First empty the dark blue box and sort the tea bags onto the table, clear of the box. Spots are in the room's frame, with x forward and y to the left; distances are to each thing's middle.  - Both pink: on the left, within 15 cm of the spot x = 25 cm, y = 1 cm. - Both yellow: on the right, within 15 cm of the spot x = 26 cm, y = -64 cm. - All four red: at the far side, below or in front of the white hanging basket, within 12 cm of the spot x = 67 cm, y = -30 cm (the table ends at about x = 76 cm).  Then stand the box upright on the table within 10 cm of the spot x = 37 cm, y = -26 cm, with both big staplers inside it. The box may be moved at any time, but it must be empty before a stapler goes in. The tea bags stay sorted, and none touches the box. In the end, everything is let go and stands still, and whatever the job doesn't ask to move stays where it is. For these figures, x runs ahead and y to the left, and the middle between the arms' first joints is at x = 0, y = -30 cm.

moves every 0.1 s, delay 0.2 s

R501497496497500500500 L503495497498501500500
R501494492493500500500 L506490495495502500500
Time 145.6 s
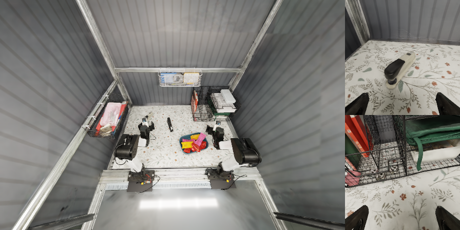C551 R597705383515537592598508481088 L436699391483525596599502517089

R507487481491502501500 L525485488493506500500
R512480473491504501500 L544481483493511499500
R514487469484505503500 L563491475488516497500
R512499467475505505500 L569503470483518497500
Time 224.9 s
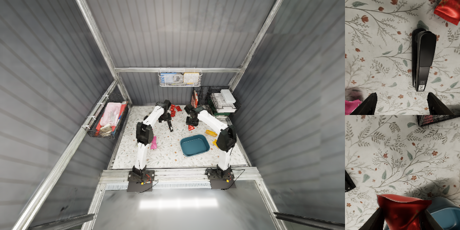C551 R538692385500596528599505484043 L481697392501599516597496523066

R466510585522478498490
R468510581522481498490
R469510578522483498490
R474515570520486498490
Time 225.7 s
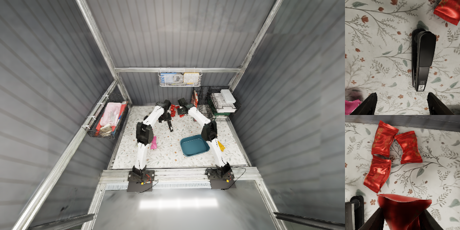C551 R520699424487582556598504517043 L481697392501599516597495523066

R494533528508496499490
R497527523506498500490
R499523519505499500490
R500518516504499500490
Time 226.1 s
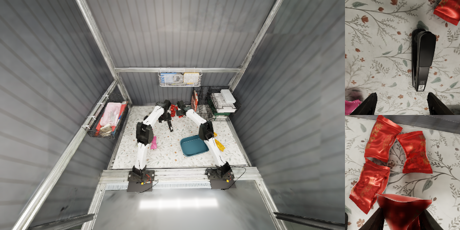C551 R517711431486580559598501522043 L481697392501599516597495523066

R500512514504499500490
R500507514505499501490
R500505513505499501490
R500505513505499501490
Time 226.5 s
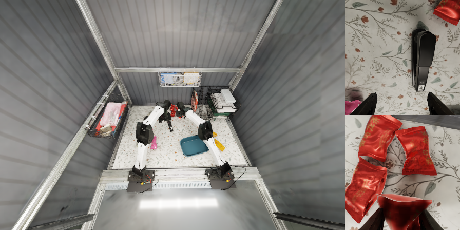C551 R517714431486580558597500522043 L481697392501599516597495523066

R501507511504499500490
R501508509503500500523
R501510506501500500523
R500510502500500500515
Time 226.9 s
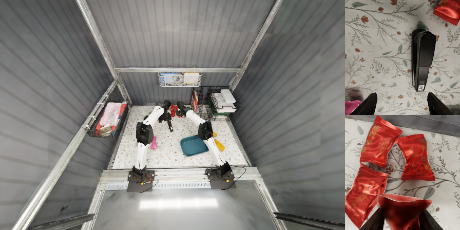C551 R517714434485578561597501523049 L481697392501599516597495523066

R500506499
R501493495499500499500
R502483492
R504465487499498498500
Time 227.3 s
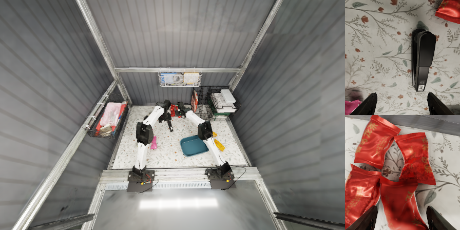C551 R518717435485578561597500523064 L481697392501599516597495523066

R505449482499497498500
R507429469499492495500
R510413459500488492500
R515419441499483489491
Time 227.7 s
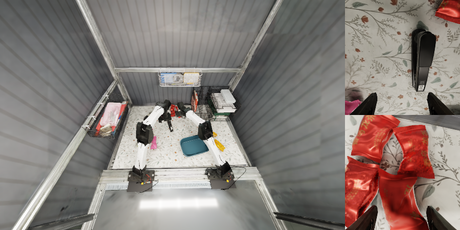C551 R519715432487580558597498524064 L481697392501599516597495523066

R518434428497479486491
R521461415493475483482
R520478411492473482482
R522489409490470481482
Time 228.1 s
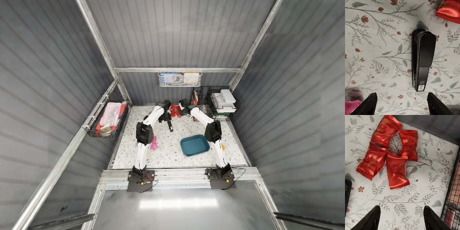C551 R526694414488583554590486541050 L481697392501599516597495523066

R523490408489469482488
R523487409490467483493
R524486407489465484500
R525487406489464485500
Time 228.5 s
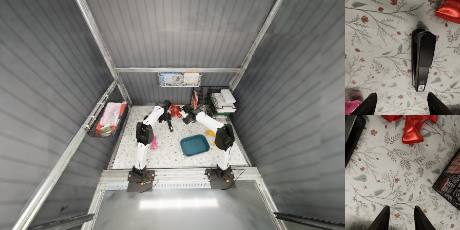C551 R534694387493591541571475566029 L481697392501599516597495523066

R525489406487463485500
R527492405487463486500
R528494404486462486500
R530495403486462487500
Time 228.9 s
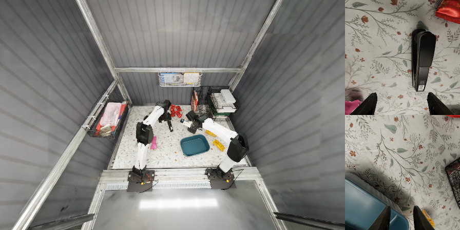C551 R541692364495595532544473586029 L481697392501599516597495523066

R531495404486463488500
R530496411488466490500
R529497418489468491500
R523498433491474493500
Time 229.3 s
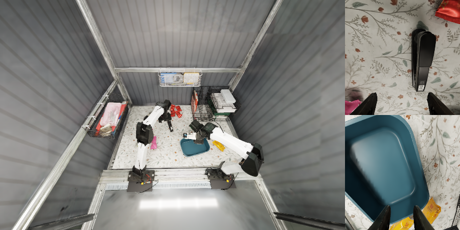C551 R547690338497597522506478597029 L481697392501599516597495523066

R519499446492480495500
R515500463493488496500
R513501475494494497500
R512500482494497498500
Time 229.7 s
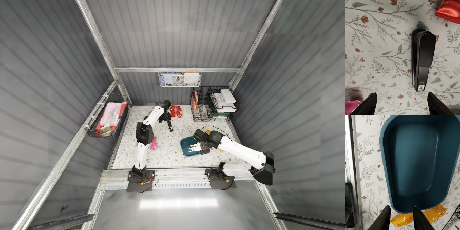C551 R551689321496598518477481596029 L481697392501599516597495523066

R511500484495498498500
R510500484495499499500
R510500484495499499500
R509499486495499499500
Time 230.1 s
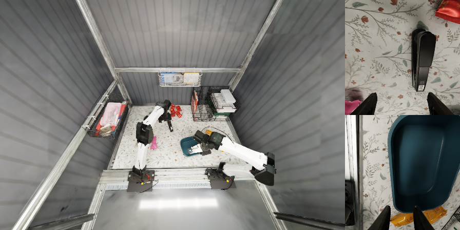C551 R552689320496598517476482595029 L481697392501599516597495523066

R506500491496500499500
R503500495
R501500498
hold
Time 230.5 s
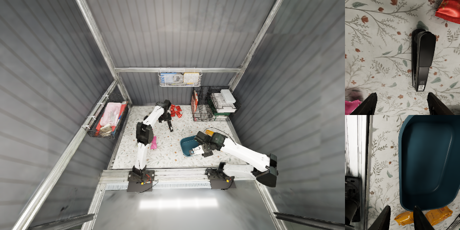C551 R554689317497599514475486596029 L481697392501599516597495523066

hold
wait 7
L507505500498500500500
L514509501496501501500
R497500502501500501500 L522515505495501502500
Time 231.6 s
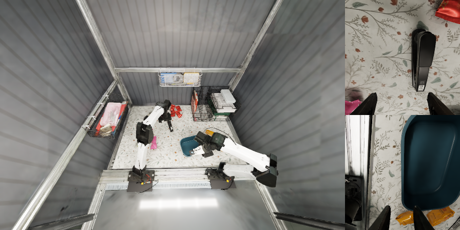C551 R554689316497599512475487596029 L481697392501599516597495523066

R496500504502500502500 L529521504494501502500
R491510504502500502500 L527529503494501502500
R486521505503499503500 L522534503495499502500
R487534504 L511536502495498502500
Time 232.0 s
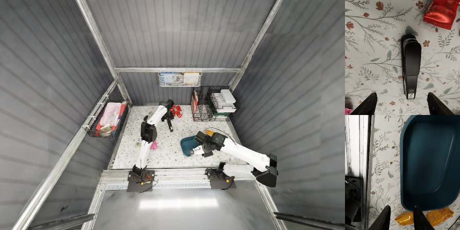C551 R553689317496599513475486596029 L490702397501599515598496521066

R488540505 L505536502496497502500
R490538507502502501500 L502533502498498501500
R492535509502502501500 L501531503
R493530509502502502500 L500531501
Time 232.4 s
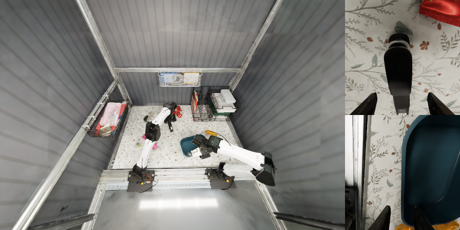C551 R551701316496599513474487596029 L493713398499599511597499523066

R496527509502502501500 L500527502499499500500
R498523507 L499524500499499501500
R499520506501502500500 L498521498498499501500
R501514504 L497518496497499501500
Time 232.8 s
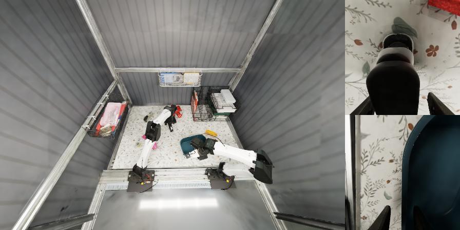C551 R550709317496599513474487596029 L493720399498599511597499523066

R502510503500502499500 L497513496497499501500
R503506502500501499491 L498510495
R503504502500501499491 L498509494
R504504501500501498484 L498506495498499501491
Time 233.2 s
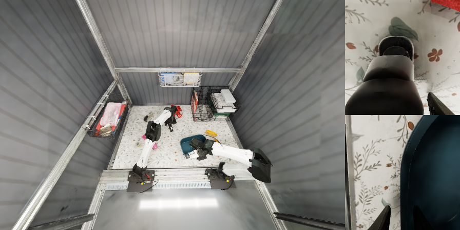C551 R550713318496599513475486596025 L493722399498599511597499523066

R504504501500501498486 L498504495498499501491
R505504500500501498489 L499501496498499501482
R506503499499501497500 L499501497498499501482
R506497498499501497500 L498501497498499501482
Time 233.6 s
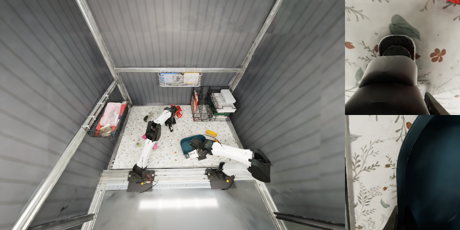C551 R550713318496599513475486596004 L493723398498599510597500523055

R507490498499501497500 L498501497499499501482
R500483504 L498502496498499500482
R492475509500500498498 L498502494497499500482
R475476522501500501498 L497493494497499501491
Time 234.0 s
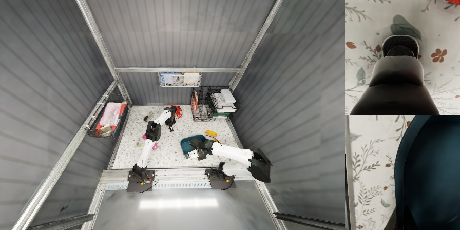C551 R550713318497599512475487596003 L492723398497599510597500523036

R464482532503500503498 L498485492497500501491
R457489539502500502498 L498470493499500500491
R453492542 L499455495502500498490
R450492544502498502498 L495438497505499496490
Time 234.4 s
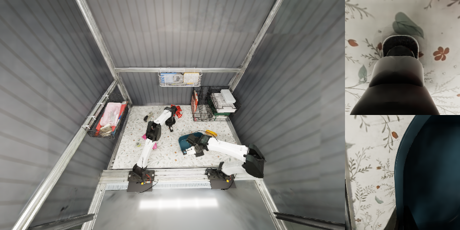C551 R544709323500599511477490597003 L492722398496600508597502523036

R449491544503498503498 L491423497507498494490
R452491542503498503498 L469417496507493492490
R456492539503498502498 L448415495506489491490
R462492534 L432431494503485492490
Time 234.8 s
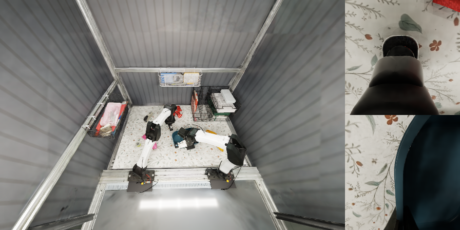C551 R527709338500599511477489597003 L490711397498600509597500524036

R466492531 L427453491499484494490
R469494528 L443474489497488496490
R472496526501499501498 L461484488496492497490
R478502521502499501498 L485484490499497497490
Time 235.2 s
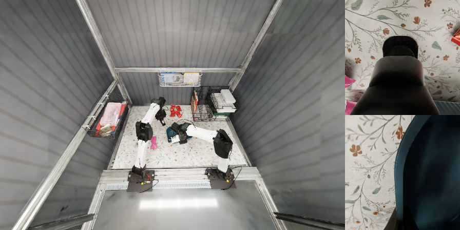C551 R516709347499599512477488597003 L467697399500599511591495542036

R483506516 L499481492502500496490
R490508510 L505481493503502496490
R492507507 L505479494503502496490
R494503506502498502498 L505476496505502496490
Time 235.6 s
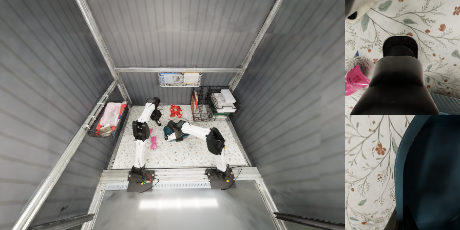C551 R510712353499599511477489597003 L459698397499600506588498548036

R496502504 L505475497505502496490
R497501503 L504477497505501497490
R498501503 L503484498503501498490
R498501503 L502494499
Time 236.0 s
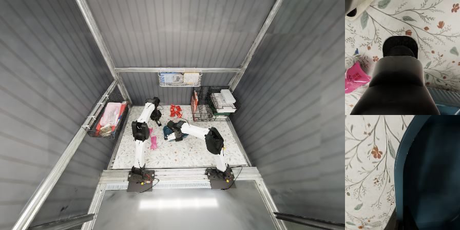C551 R510713354498599512477488597003 L460695396501600508588496547036

R498501503 L502502499
R498501502 L501504500
R499501502 L501504502
L501503502
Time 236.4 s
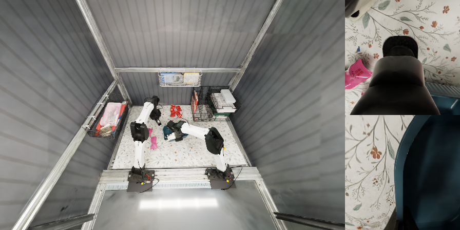C551 R509713354498599512476488596003 L460692395502600510588493547036

L500503502
L500504502
L500505501
L500506501
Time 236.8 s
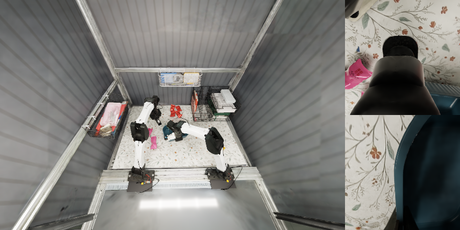C551 R509713354498599512475487596003 L461691396503599510588493546036

L500506501
L500505500
L500502500
hold
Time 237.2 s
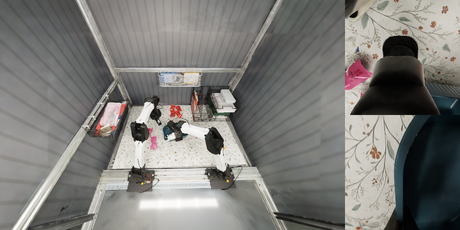C551 R509713354498599512475487596003 L461692396502600509588493546036

hold
R499501500500501500524
R499501500500501500524
R501500498499500499516
R503496497 L500500500500501500490
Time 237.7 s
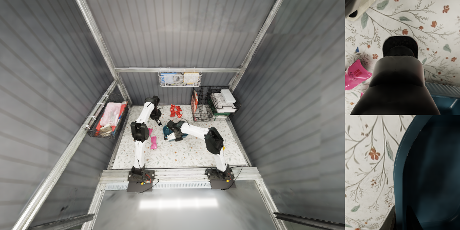C551 R509715355498599512475487596025 L461692396502600509588494546036

R505486495499500499500 L504494500502507500490
R507478493498500498500 L508488499504513500490
R509463493 L518479496508523501490
R510451493 L525471493511531500490
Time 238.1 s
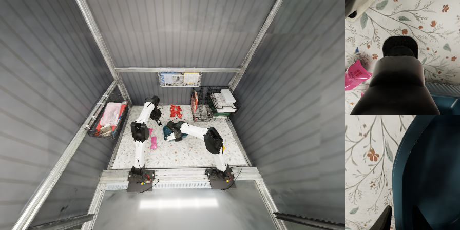C551 R509714354499599512475488596026 L461692396503600509590494543036

R524444495499504500500 L536466488511543501490
R539440497500507502500 L542463484511552501490
R560448500500512503500 L548470484510559502490
R572458501500516504500 L552477483509563503490
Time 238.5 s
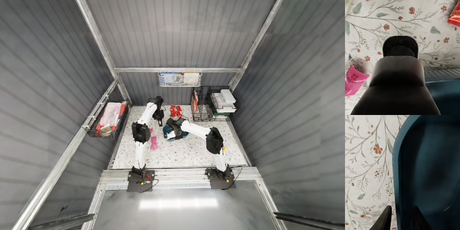C551 R512703355499599511478489597026 L472688393505599513600494507036

R580477497498518503500 L552483483509564503490
R579489496496519503500 L552489484509564503490
R576494496497520504500 L548501486507561503490
R573493498498521505500 L545510489506559503490
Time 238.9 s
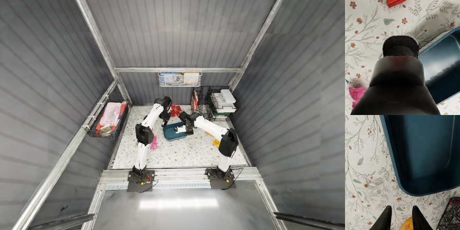C551 R538694359500599512499488599026 L489685386510599514584499446036

R571491499499522506500 L534528494502552504490
R569491499500523506500 L525542497499547505490
R562493498501521505500 L515549502497535504490
R555494496500519505500 L508552504496526503490
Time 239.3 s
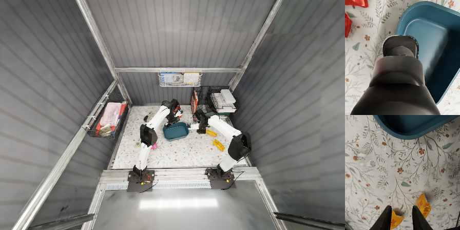C551 R561694361501600510524490597026 L500689382512599510549503413036

R541494496501515504500 L506548505498515500490
R531494496501512504500 L506543505500507498490
R515495493501506503500 L505537504501503497490
R504494492501502503500 L505532505502501496490
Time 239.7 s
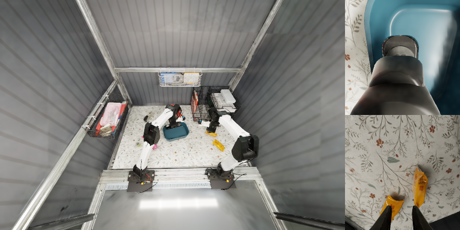C551 R581694363502600509547491588026 L502706382508600502526500404036

R496494491501499503500 L505527505502501496490
R495494492501499503500 L504524504501501496490
R495494492501498503500 L503520502500500497490
R495494492501499503500 L501520499
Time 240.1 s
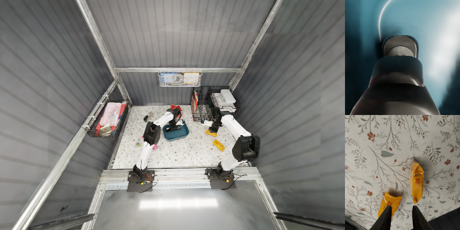C551 R585694363502600509551491585026 L502717382507600502525500403036

R496494493 L500516498
R497496495 L500511497
R498500496 L501505500499500498514
R499502497 L501505500499500498513
